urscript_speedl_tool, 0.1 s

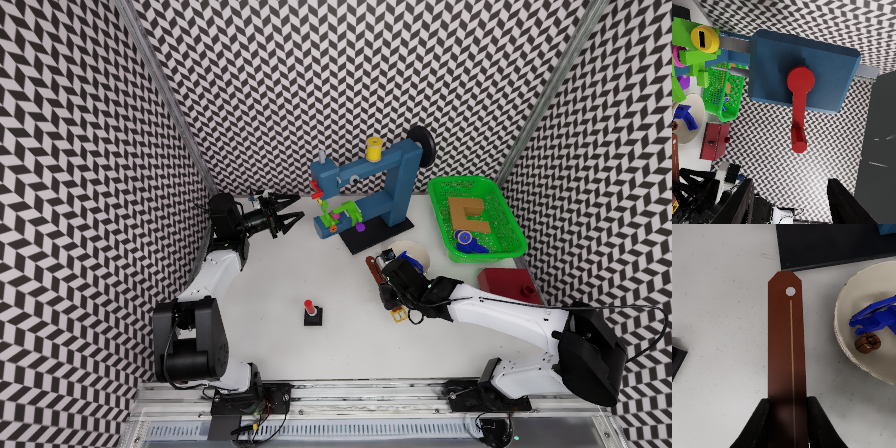R 134 769 380, -26 80 54, 92 5 38, 29. L -111 562 513, 90 1 44, -8 -98 17, 51. Camera 884, -1 78 63, 100 2 0

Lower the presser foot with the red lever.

speedl(in_tool([0.126, -0.063, -0.016, 0.00, 0.00, -0.08]), a=5) # right
rq_move(255) # right
speedl(in_tool([0.000, 0.000, 0.000, 0.00, 0.00, 0.00]), a=5) # left
rq_move(115) # left
